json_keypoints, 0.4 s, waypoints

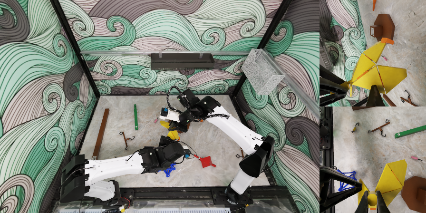R 263 13 249, 3 59 -81, 99 -12 -5, 12. L 228 25 207, 86 -20 -47, -43 20 -88, 0. Camera -135 75 876, 65 -1 -76, -1 -100 1
{"right": {"points": [259.4, -56.8, 346.6, 246.9, 15.3, 250.1, 279.0, 11.5, 248.6]}, "left": {"points": [124.8, 49.1, 263.4, 223.7, 27.0, 198.4, 232.3, 23.0, 216.0]}}

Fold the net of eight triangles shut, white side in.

{"right": {"points": [262.1, -67.3, 345.7, 243.1, 9.8, 255.1, 262.4, 6.8, 250.8]}, "left": {"points": [91.4, 57.7, 273.7, 188.3, 28.8, 208.3, 197.0, 25.0, 225.9]}}
